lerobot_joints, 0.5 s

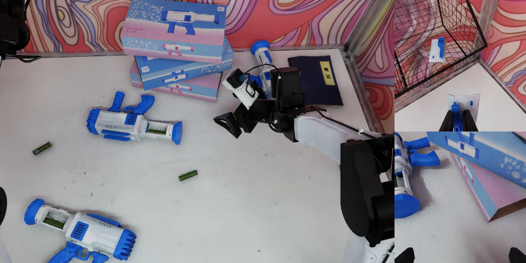R joints 11 117 73 1 -36 -28, 485 -121 90, 48 68 -56, 81 -58 -2, 92. L joints -4 120 131 -63 -46 -46, 504 396 317, 46 70 -54, 85 -53 4, 11. Camera 20 -17 795, 49 -3 -87, -3 -100 2
{"right_j1.pos": 10.5, "right_j2.pos": 117.1, "right_j3.pos": 72.6, "right_j4.pos": 1.0, "right_j5.pos": -36.2, "right_j6.pos": -28.0, "right_grip.pos": 99, "left_j1.pos": -4.1, "left_j2.pos": 119.9, "left_j3.pos": 131.3, "left_j4.pos": -63.0, "left_j5.pos": -46.3, "left_j6.pos": -45.5, "left_grip.pos": 12}

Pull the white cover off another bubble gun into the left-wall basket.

{"right_j1.pos": 6.8, "right_j2.pos": 116.3, "right_j3.pos": 77.7, "right_j4.pos": -6.7, "right_j5.pos": -23.3, "right_j6.pos": -21.2, "right_grip.pos": 100, "left_j1.pos": 4.2, "left_j2.pos": 120.8, "left_j3.pos": 137.9, "left_j4.pos": -51.2, "left_j5.pos": -45.9, "left_j6.pos": -25.3, "left_grip.pos": 0}
